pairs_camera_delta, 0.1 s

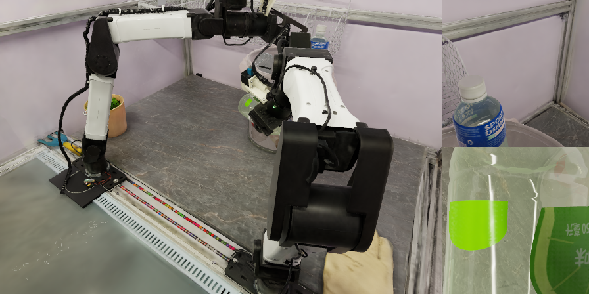R 117 -66 646, -12 26 96, 77 -58 25, 60. L 192 -324 682, 97 -9 23, 24 61 -75, 91. Camera 577, 0 -78 -63

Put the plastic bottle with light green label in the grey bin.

R: position x=-6 y=-41 z=-31 rotation rx=+8.0 ry=-4.3 rz=-3.5 grip=-41 | L: position x=-37 y=-14 z=-17 rotation rx=-1.0 ry=-0.2 rz=+1.0 grip=+1
